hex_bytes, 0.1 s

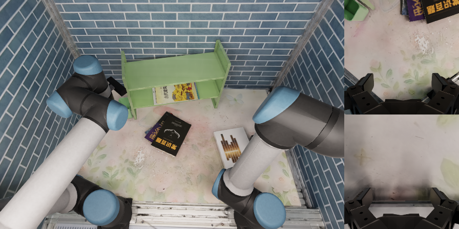R 424 984 401, 18 98 3, 17 0 -99, 85. L -263 696 447, 0 100 -3, 72 -2 -69, 85. Camera 1000, -1 83 55, 100 2 0

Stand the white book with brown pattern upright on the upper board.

800800800800800800003800800800800800800003
